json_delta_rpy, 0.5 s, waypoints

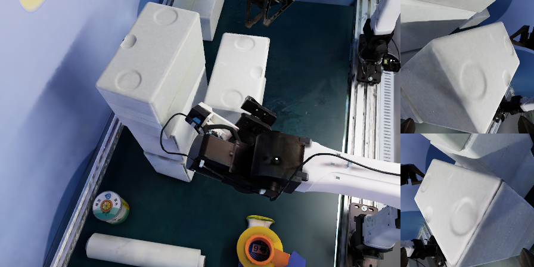R 364 -98 332, 27 83 -50, 45 -56 -69, 96. L 359 171 321, 26 -83 -50, -44 -56 70, 95. Camera 304 477 896, 19 -40 -90, -96 -25 -10

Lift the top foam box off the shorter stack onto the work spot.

{"right": {"position": {"x": 0.6, "y": 31.2, "z": -25.8}, "rotation": {"roll": 0.2, "pitch": 1.2, "yaw": 0.3}}, "left": {"position": {"x": 2.9, "y": -31.8, "z": -13.7}, "rotation": {"roll": -1.7, "pitch": -1.4, "yaw": 0.1}, "grip": 0.99}}
